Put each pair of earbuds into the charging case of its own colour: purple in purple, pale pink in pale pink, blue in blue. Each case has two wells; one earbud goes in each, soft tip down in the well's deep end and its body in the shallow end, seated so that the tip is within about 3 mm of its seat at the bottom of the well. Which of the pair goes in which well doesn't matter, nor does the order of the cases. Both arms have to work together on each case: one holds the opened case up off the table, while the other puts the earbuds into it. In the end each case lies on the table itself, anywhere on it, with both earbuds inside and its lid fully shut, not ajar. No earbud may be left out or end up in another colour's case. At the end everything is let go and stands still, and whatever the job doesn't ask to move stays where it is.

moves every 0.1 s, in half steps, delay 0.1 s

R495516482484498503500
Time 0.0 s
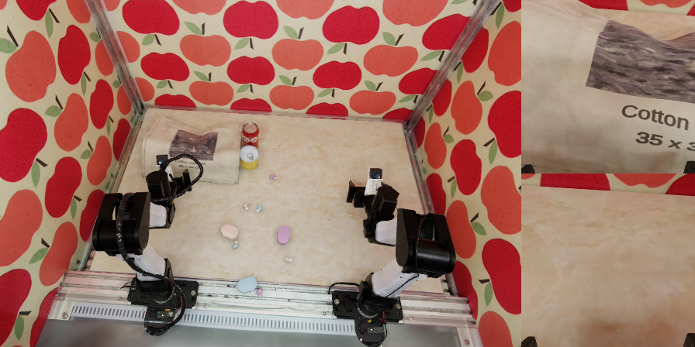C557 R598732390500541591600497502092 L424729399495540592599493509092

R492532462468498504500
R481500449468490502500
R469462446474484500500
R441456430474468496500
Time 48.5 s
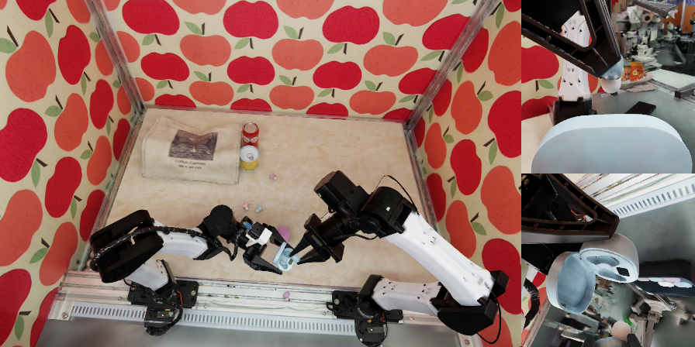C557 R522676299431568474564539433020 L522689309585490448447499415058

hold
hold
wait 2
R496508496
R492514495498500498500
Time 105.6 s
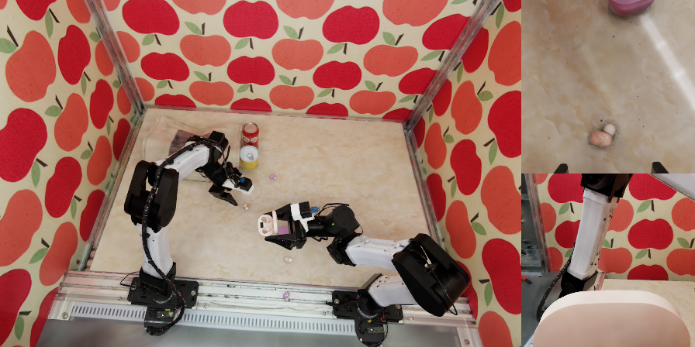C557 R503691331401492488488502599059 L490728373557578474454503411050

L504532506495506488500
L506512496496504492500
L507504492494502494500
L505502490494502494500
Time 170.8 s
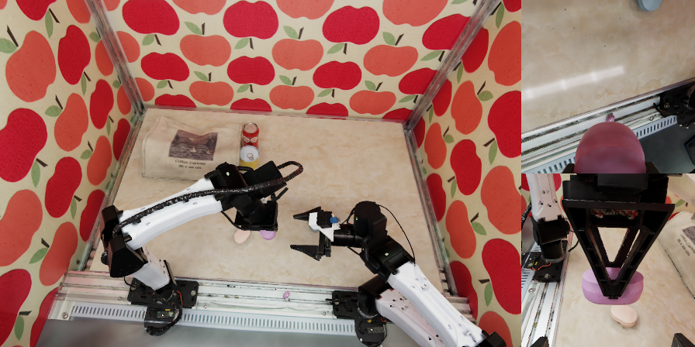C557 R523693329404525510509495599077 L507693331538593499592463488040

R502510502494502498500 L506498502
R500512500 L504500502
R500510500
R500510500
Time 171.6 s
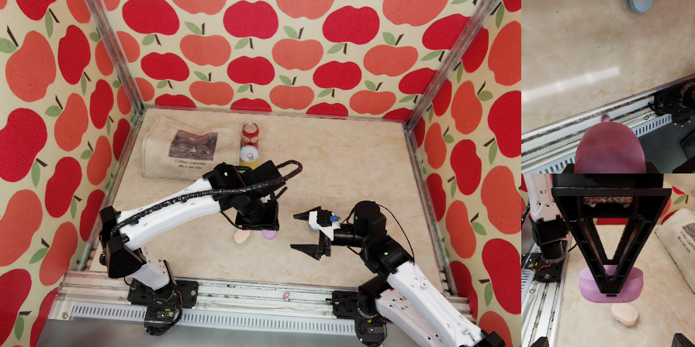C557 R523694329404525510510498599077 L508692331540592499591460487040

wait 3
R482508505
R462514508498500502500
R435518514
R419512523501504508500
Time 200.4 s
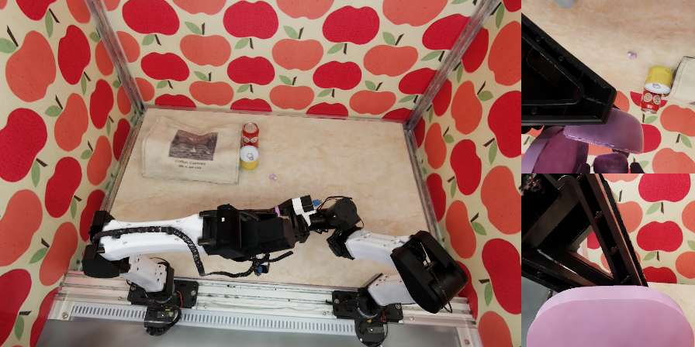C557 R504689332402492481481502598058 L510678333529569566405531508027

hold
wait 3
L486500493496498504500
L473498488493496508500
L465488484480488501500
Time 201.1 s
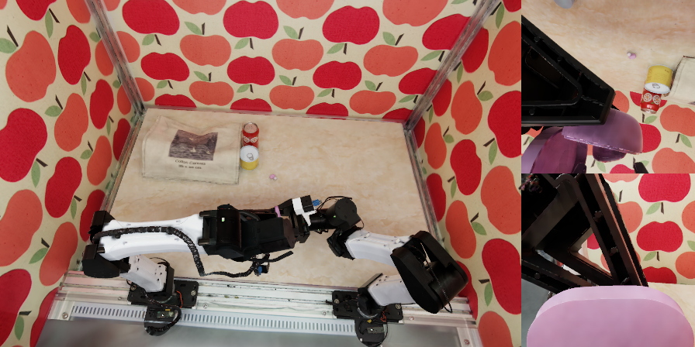C557 R504689332402492481481502598058 L510679333528570566405530508028

L465474480469480490500
L462476502452456477500
L454490527440436472500
L447508551430416468500
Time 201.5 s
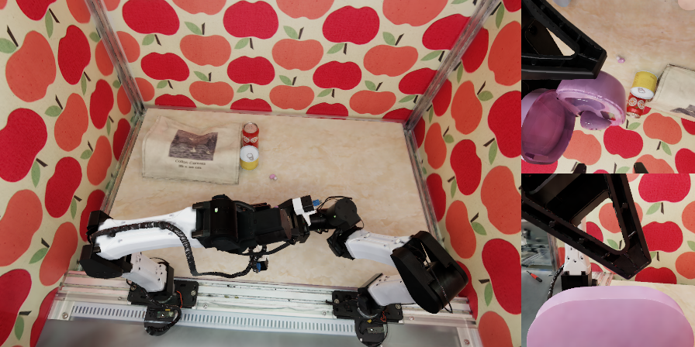C557 R504689332402492481481502598058 L505673336523577559409538485028

L445520556426408465500
L456518561429406456522
L468512566435406450522
L491522573447414447512
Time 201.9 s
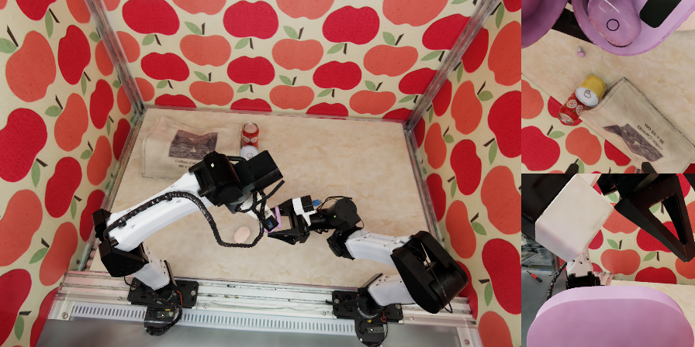C557 R504689332402492481481502598058 L496674352512588545433541438043

L511532579455422449500
L537566574461438456500
L559586576467448460500
L573604574470454464500
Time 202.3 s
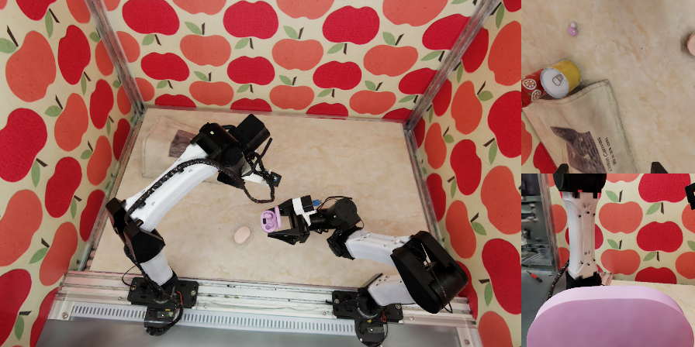C557 R504689332402492481481502598058 L493682369512594532473535410049

L577616573470456468500
L577618575470456470500
L575618575472456472500
L573616576472454474500
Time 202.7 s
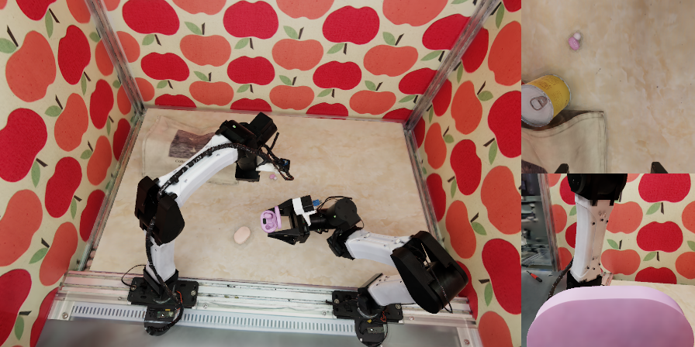C557 R504689332402492481481502598058 L500702383514597522498522403049

L573610578474454474500
L573598582478458475500
L569594578481462477500
L556570561485470481500
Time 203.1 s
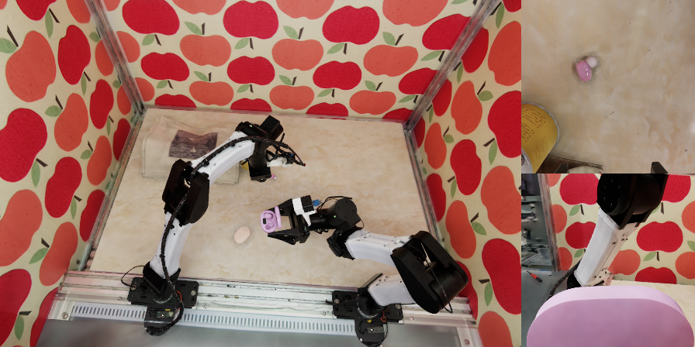C557 R504689332402492481481502598058 L507724396516598513520510402049

L545550539487478483500
L531518516491488487500
L524498504493492488500
L520490497495496488500
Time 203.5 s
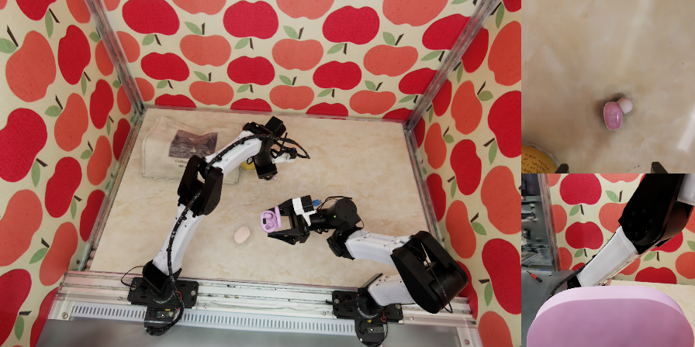C557 R504689332402492481481502598058 L511733404518598511530505405049

L516494493493498490500
L513498491494498492500
L511498491494498492500
L510498493494498494500
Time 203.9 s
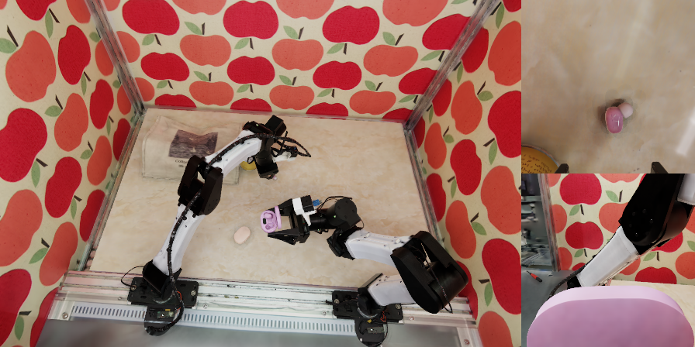C557 R504689332402492481481502598058 L512732404520597511531504405049

L508498496
L504500498
L500504496
L498504496
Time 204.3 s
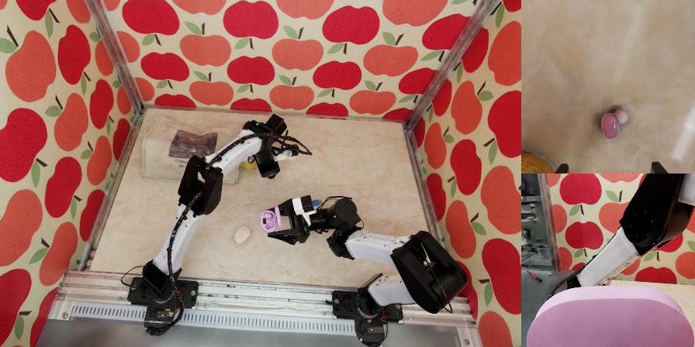C557 R504689332402492481481502598058 L514732404523597510532502405049

L498504498
hold
hold
hold
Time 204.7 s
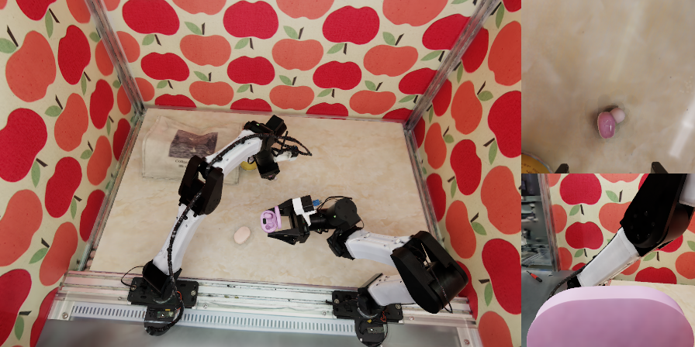C557 R504689332402492481481502598058 L514733403522597508532501405049

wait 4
L500506500
L500512502500498502500
L500528502498496504500
L502542504496492504500
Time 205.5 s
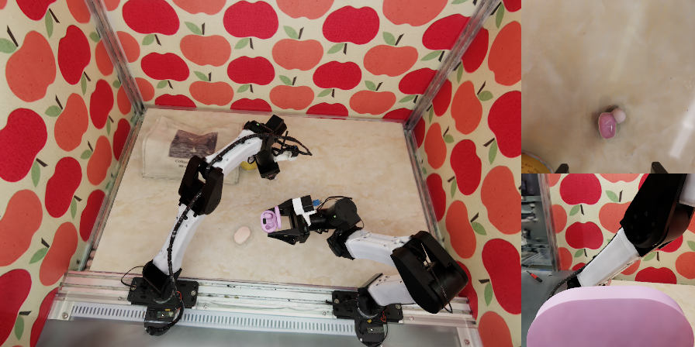C557 R504689332402492481481502598058 L514733403522597508532501405049

L502552506494490506500
L504554506496490506500
L504540508498492504500
L504526506500492504500
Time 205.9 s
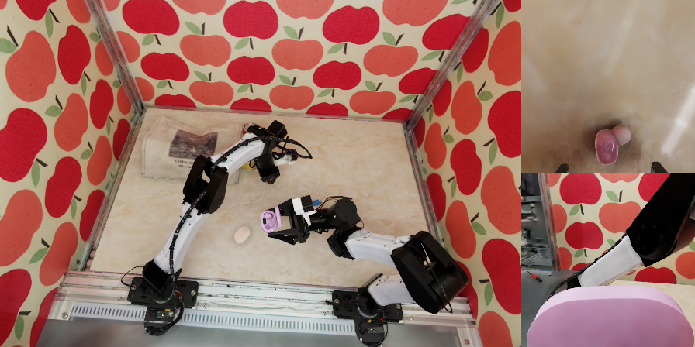C557 R504689332402492481481502598058 L513741403519598505536497407049

L506512506
L506504506
L504504504
L502504502
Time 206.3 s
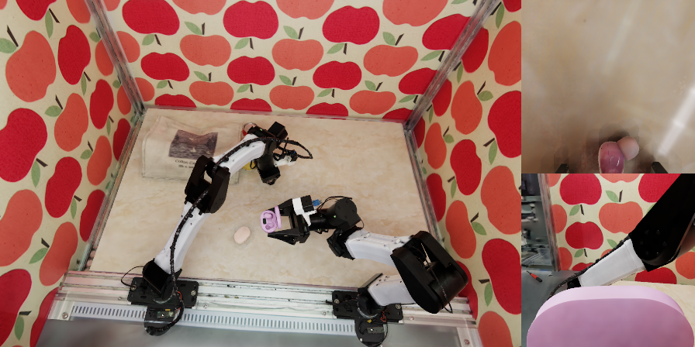C557 R504689332402492481481502598058 L513743404518598504539497408049

L502504502
L504504502
L502504502
L502504502
L500504500
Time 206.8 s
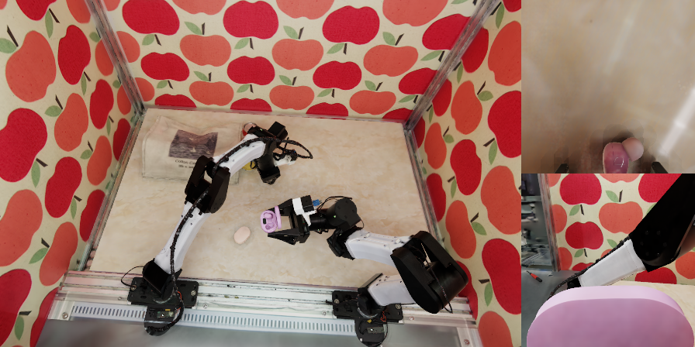C557 R504689332402492481481502598058 L513743404518598506539498408049

hold
L500504498
L500504496
L500504496
L500504498
L500504496
L500504496
L500504496
L500504498
L500504498
hold
L500504498498502500460
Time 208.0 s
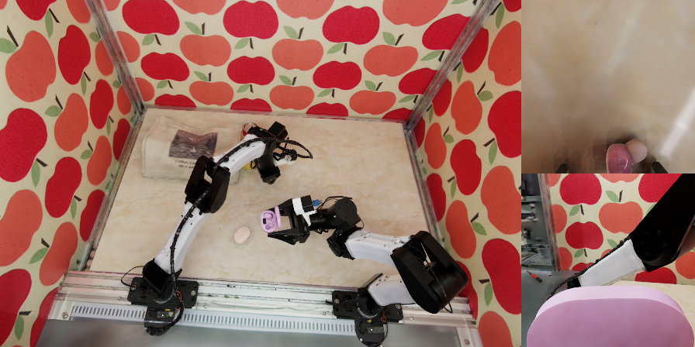C557 R504689332402492481481502598058 L513743405518598506540499408049

L500502498498502500460
L500504496498502500479
L498502496
L498502496
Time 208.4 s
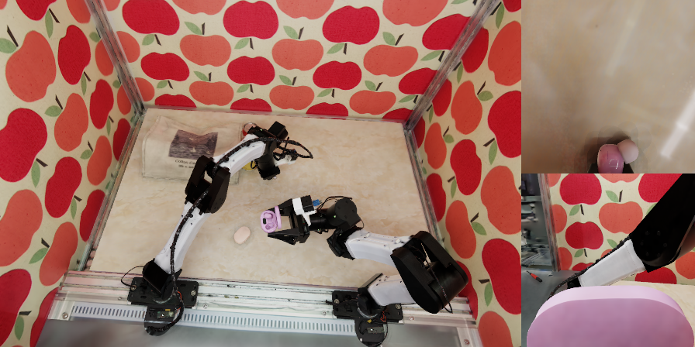C557 R504689332402492481481502598058 L514743405518598507539499408011

L498502496
L493494490496496502500
L489486487492492504500
L494466494496478502500
L498446500500462500500
L504440502504442498500
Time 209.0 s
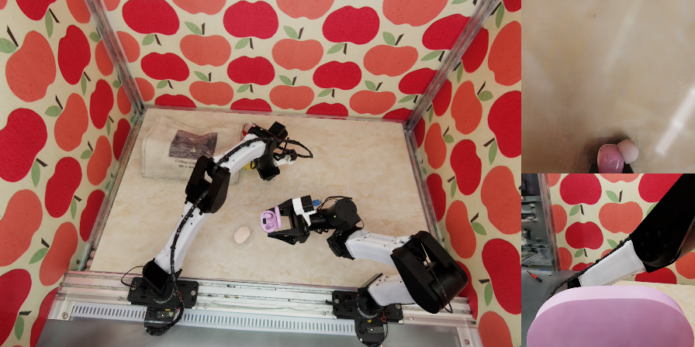C557 R504689332402492481481502598058 L513743404516599505543497410011

L510438497508426497500
L509444485508414497500
L507442478510406495500
L507438480516410493500
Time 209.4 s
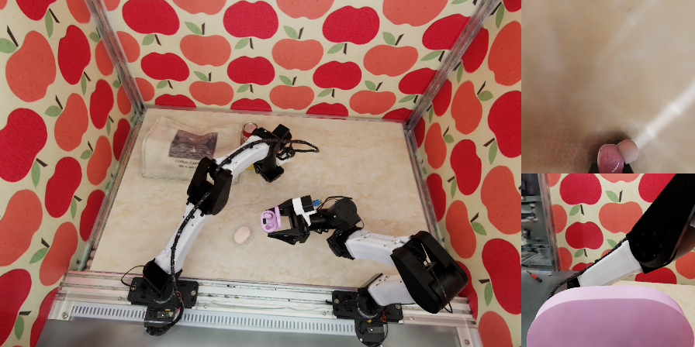C557 R504689332402492481481502598058 L513743400511599506569497428012

L509436485519416491500
L512446497521434489500
L512458505521450489500
L507470510517466489500
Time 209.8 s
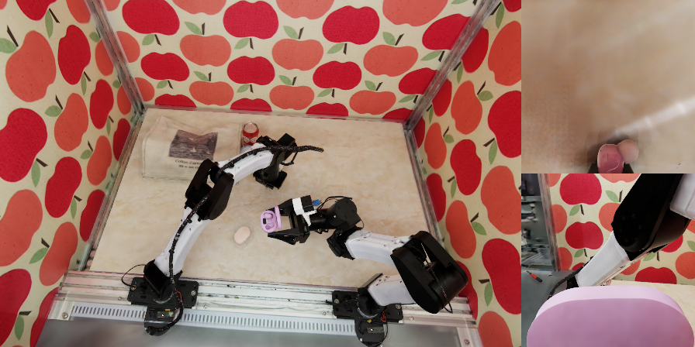C557 R504689332402492481481502598058 L512743393506599510590499456012

L503482512515478491500
L501488512512486495500
L499494510510492497500
L497496508508494499500
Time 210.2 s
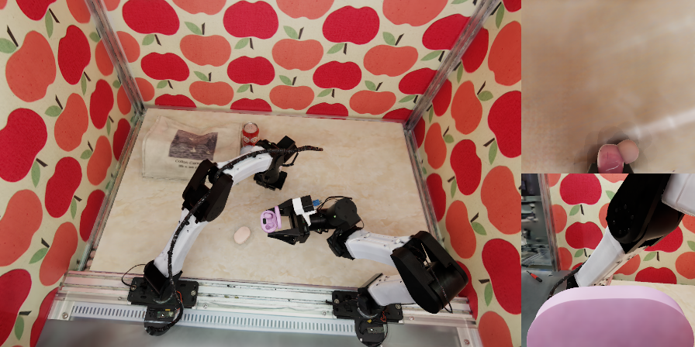C557 R504689332402492481481502598058 L512743393507599514593498464012

L494498506506494500500
L494496506506496502500
L494496506504496502500
L494496506504496502500
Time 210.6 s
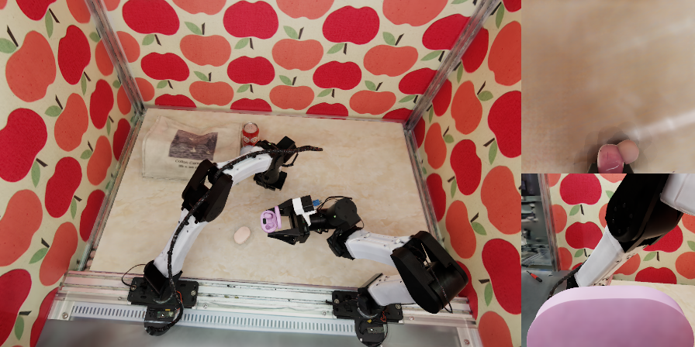C557 R504689332402492481481502598058 L512743393508599515594498465012

L494498506504496502500
L494496506504496502500
L494496506504496502500
L494496506504496502500
L494496506504496502500
L494496506504496502532
L494496506504496502532
L493496508504496502518
L490498507504496502500
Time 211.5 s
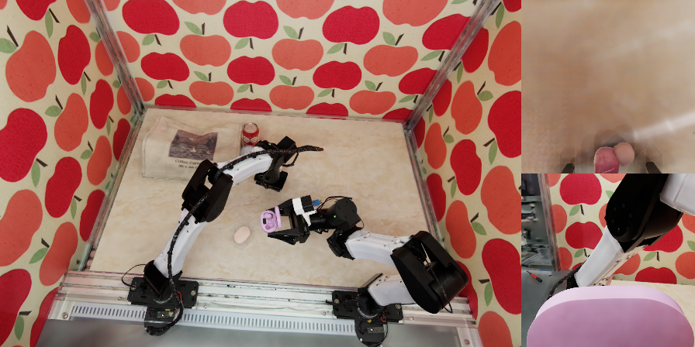C557 R504689332402492481481502598058 L513743393509598516594497465042

L492498504
L494498502
L493488490498508502500
L491480481494518502500
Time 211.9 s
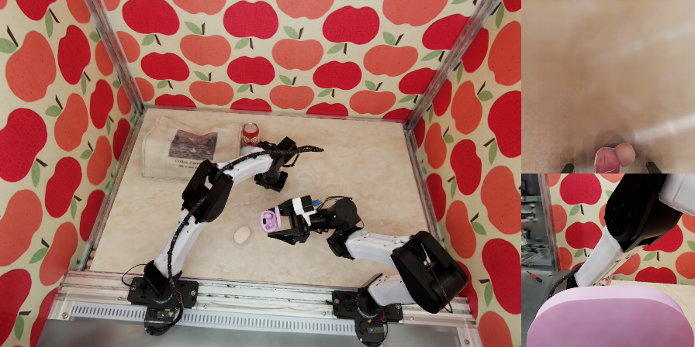C557 R504689332402492481481502598058 L513743393508598517594498465042

L486452475490544497500
L482424471485568491500
L483394491491590481500
L489364521500604464500
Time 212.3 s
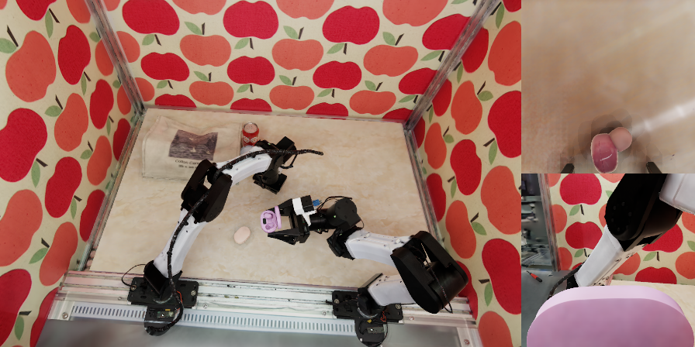C557 R504689332402492481481502598058 L511743391509599509586497449042

L507366540511612451500
L514384537519616445500
L521424515523616446500
L526450500523616446500
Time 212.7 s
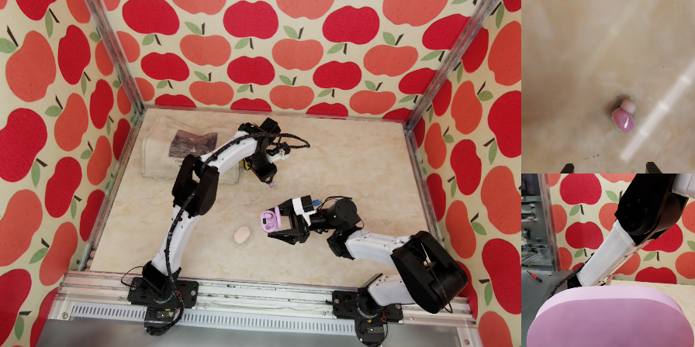C557 R504689332402492481481502598058 L509733398527596500552486416042

L530466496528612442500
L528472500532608440500
L518482503532594442507
L514482507533580444507
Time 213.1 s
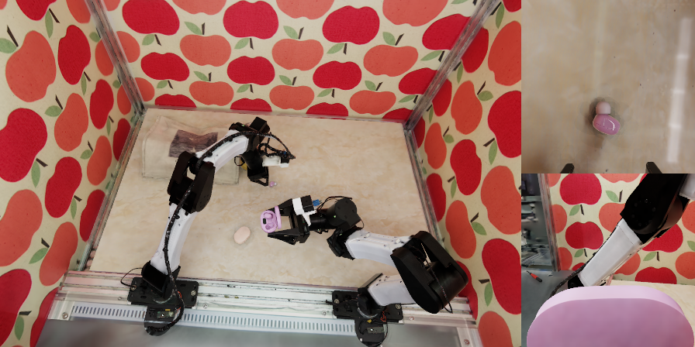C557 R504689332402492481481502598058 L511735396543590488503486401044

L514486505525560454500
L514482505520542463500
L518476505514528471500
L516476503509518477500
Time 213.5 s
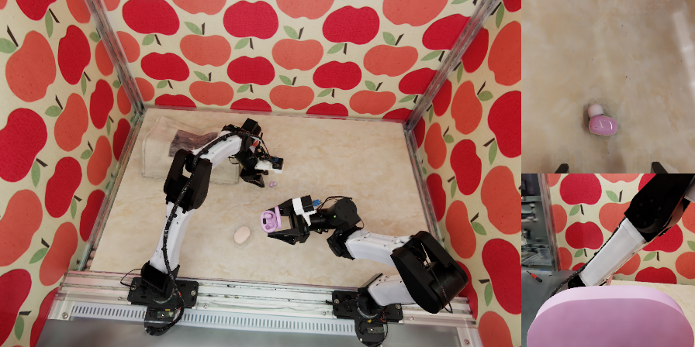C557 R504689332402492481481502598058 L511736396553583483474498404049

L514476503505512482500
L512476503503508484500
L512476503501506484500
L510476503501504486500
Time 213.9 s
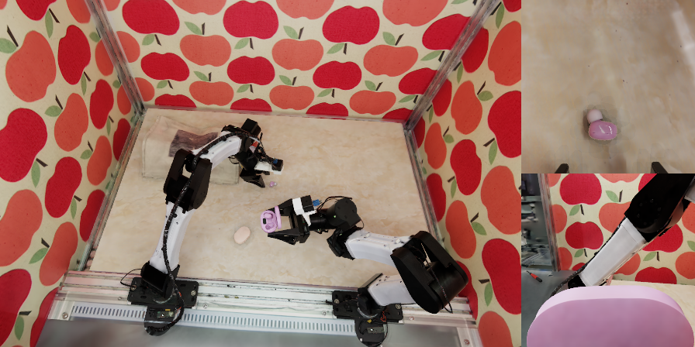C557 R504689332402492481481502598058 L512736396554582483470500405049

L510478503501502488500
L508482503501502490500
L506486504502502494500
L504488504
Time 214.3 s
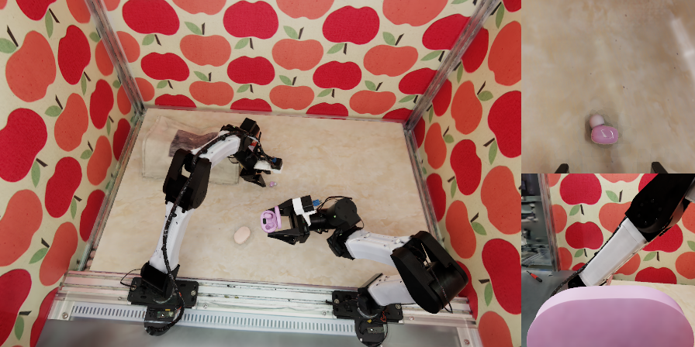C557 R504689332402492481481502598058 L513735396558580482469501405049

L502490504
L500492504
L500496502
L498496500
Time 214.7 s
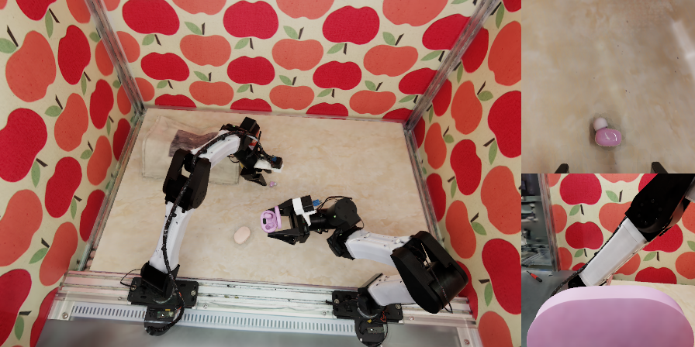C557 R504689332402492481481502598058 L513733397559579482468502405049

hold
hold
hold
hold
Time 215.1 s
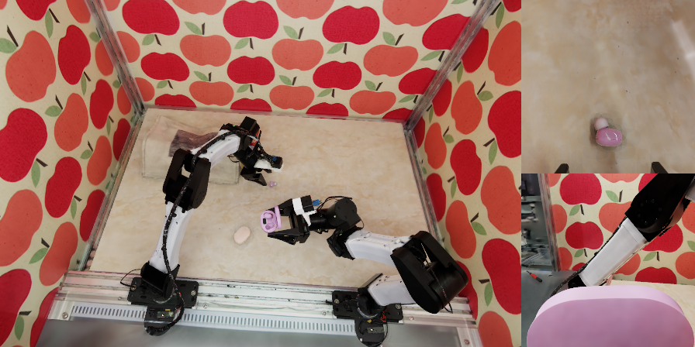C557 R504689332402492481481502598058 L513733397559579482468502405049

hold
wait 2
L502506502500504502500
L506512502498510502500
L512526499496514504500
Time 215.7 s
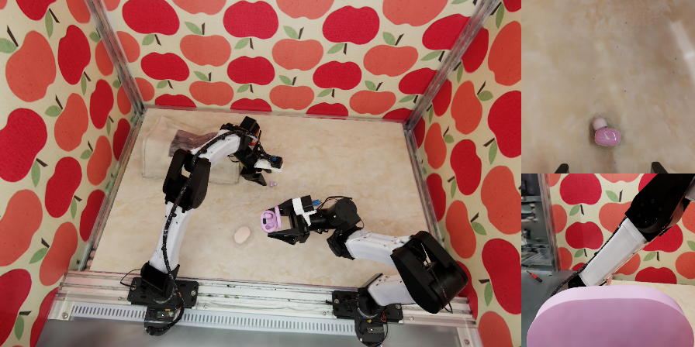C557 R504689332402492481481502598058 L513732397559579482468502405049

L513548491492516506500
L513564479486514507500
L512564475486510507500
L515552477490508505500
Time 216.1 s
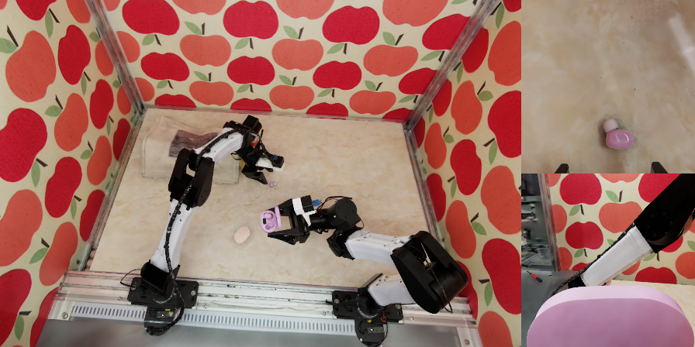C557 R504689332402492481481502598058 L515735399557579479463501407049

L515546479490506507500
L511542483490504507500
L509532485494504504500
L507524486494504504500
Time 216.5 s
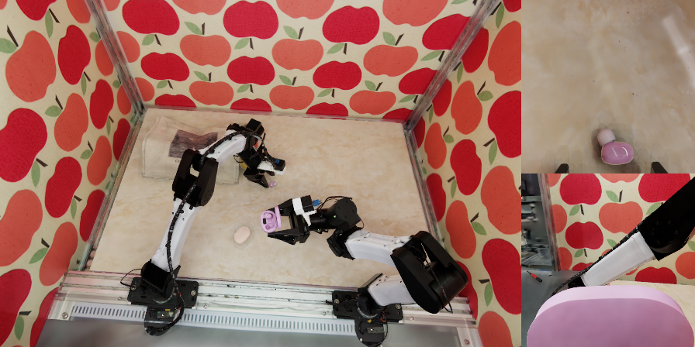C557 R504689332402492481481502598058 L516739397556579476462499408049

L507520486496504502500
L507520486496504502500
L507520486496504502500
L505520488496504502500
L501518490
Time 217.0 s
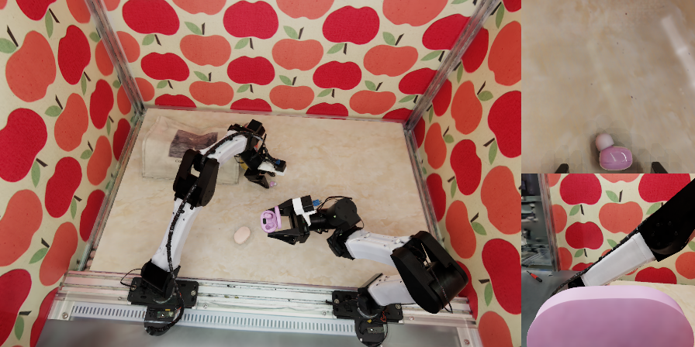C557 R504689332402492481481502598058 L517740396555579474460498408049

L500512494
L496506498
L496504500
L496504500
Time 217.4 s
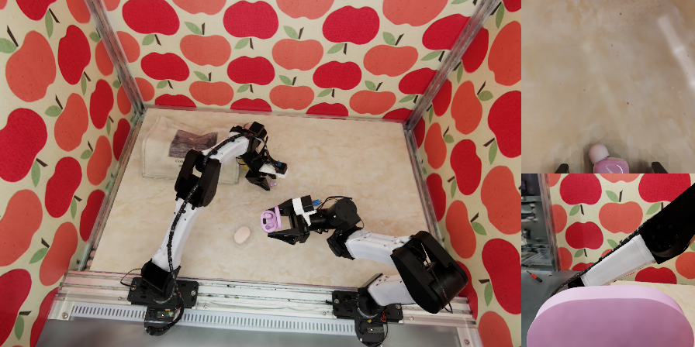C557 R504689332402492481481502598058 L517742396555579473459497409049

L496504500
L498504498
L498504498
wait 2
L500502498498498502466
L500502500498498502466
L500502500500498502482
hold
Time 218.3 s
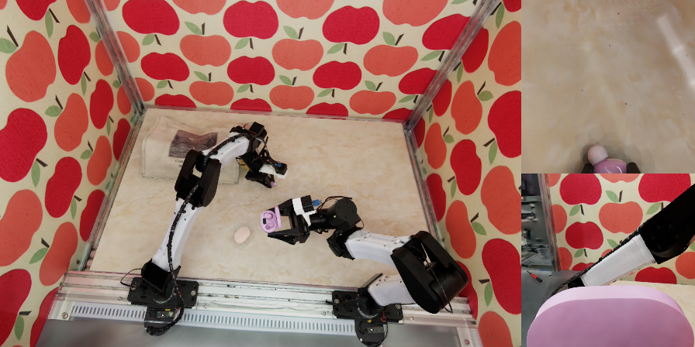C557 R504689332402492481481502598058 L517742395555579473459497409019

hold
hold
R497500486500496500490 L496490498498498502506
R494500472500492500490 L494478494496498502500
R488504441500482500490 L491448483
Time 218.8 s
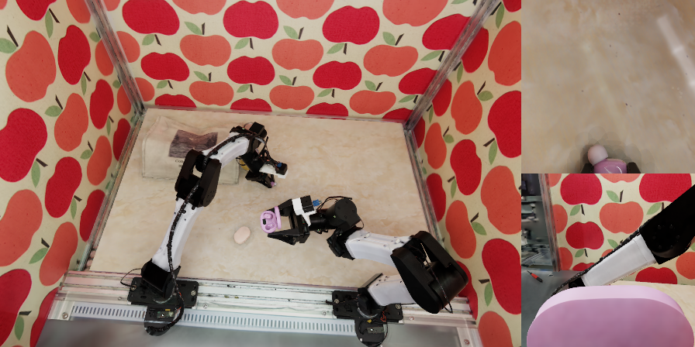C557 R504689331402492480480501598058 L518742395555579473459497409019

R485508415498476498490 L490418469500498502500
R483512397498470498490 L475388429500498502500
R483512393498468498490 L464358402504498500500
R487512421496476498490 L463338384508498497500
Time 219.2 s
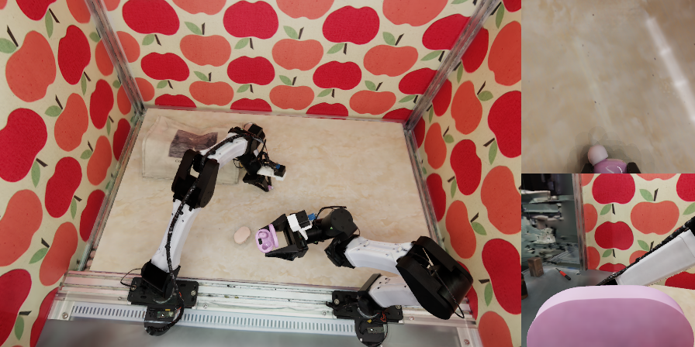C557 R501689316407492465465501594058 L513738388552580469462489408019

R490510444496484498490 L468338380510500495500
R496506476498494500490 L466354376506500498500
R499502492 L460370372
L456376373500498500500
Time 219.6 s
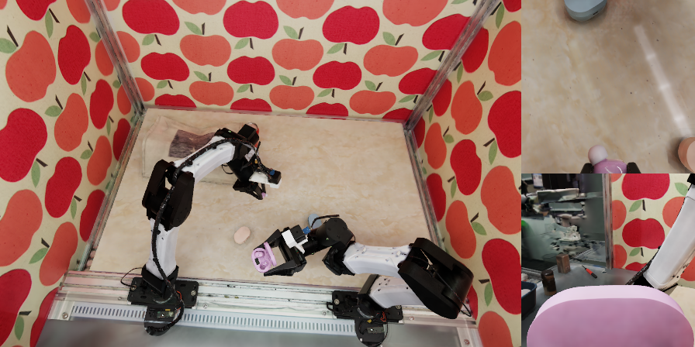C557 R499691306411493455455503589058 L507717369552580470462490408019

L454376369500498500500
L454376369500496500500
L449378367
L454380369496490500500
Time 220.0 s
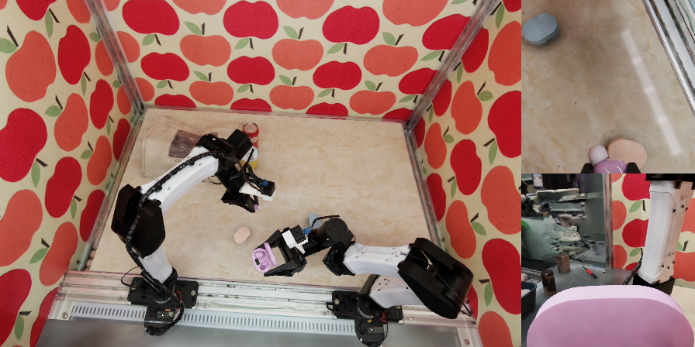C557 R499691306411492455455503589058 L501700349552580470463489408019

L456382373494484500500
L469396386480468501500
L478404401468454502500
L493422428450434509500
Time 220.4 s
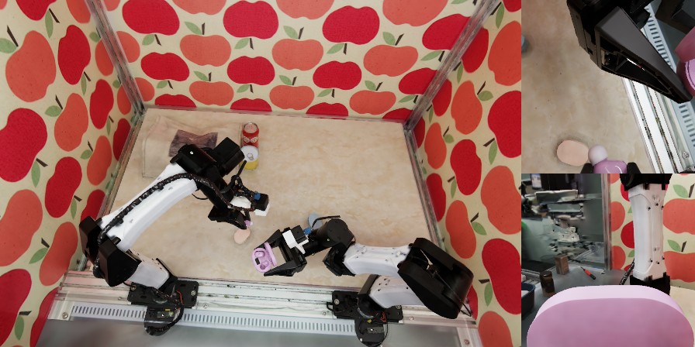C557 R499690306411492456456502590058 L496685330553580470471484406019

L504438444435420512500
L511448453423412517500
L515452457417408519500
L515452455413408522500
